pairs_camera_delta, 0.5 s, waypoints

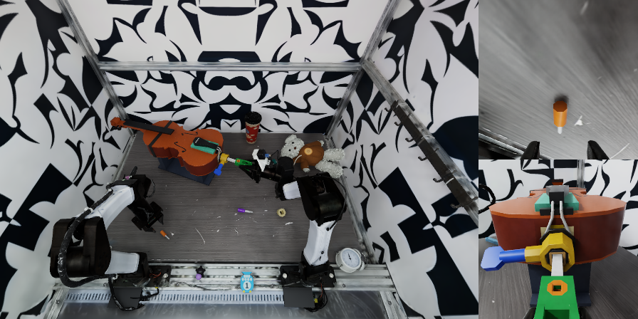R 16 21 904, -93 -29 21, 36 -72 59, 24. L -330 268 848, 18 72 67, 63 -61 48, 32. Camera 897, 1 -61 -79

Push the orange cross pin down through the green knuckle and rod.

R: position x=-2 y=+1 z=-2 rotation rx=+0.3 ry=-0.4 rz=-0.4 grip=-24 | L: position x=+8 y=+36 z=+31 rotation rx=-0.2 ry=+0.2 rz=-0.8
